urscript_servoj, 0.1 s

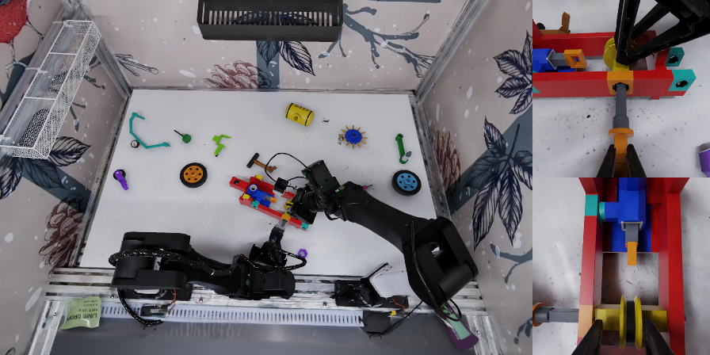R joints 35 83 44 -26 -17 -29, 232 -81 60, 18 49 -85, 93 -37 -2, 35. L joints -90 104 41 3 -54 -51, 136 -34 33, 81 -30 -50, -37 -93 -5, 10. Camera -100 -22 908, 45 3 -89, 4 -100 -1
servoj([0.6133, 1.4426, 0.7681, -0.4461, -0.2949, -0.5058]) # right
rq_move(158) # right
servoj([-1.5697, 1.8157, 0.7229, 0.0566, -0.9365, -0.8922]) # left
rq_move(229) # left

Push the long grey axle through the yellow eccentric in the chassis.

servoj([0.5737, 1.3533, 0.8593, -0.6613, -0.2784, -0.5462]) # right
rq_move(154) # right
servoj([-1.5699, 1.8157, 0.7230, 0.0569, -0.9350, -0.8949]) # left
rq_move(255) # left
